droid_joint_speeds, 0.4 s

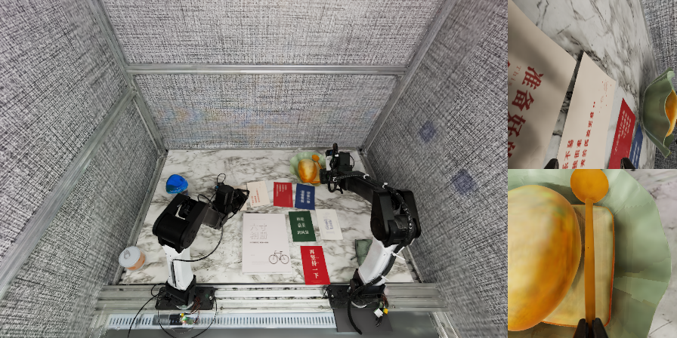R joints 3 108 71 -11 -1 -1, 493 -280 92, 67 4 -75, 6 -100 0, 4. L joints -22 110 40 39 11 -72, 410 99 45, 71 -51 -49, 27 -45 85, 40. Camera -128 68 889, 64 -1 -77, -1 -100 0

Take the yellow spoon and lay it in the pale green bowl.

[0.00, 0.00, 0.00, 0.01, 0.01, 0.01, 0.99, 0.00, 0.00, 0.00, -0.02, -0.02, -0.02, 0.57]
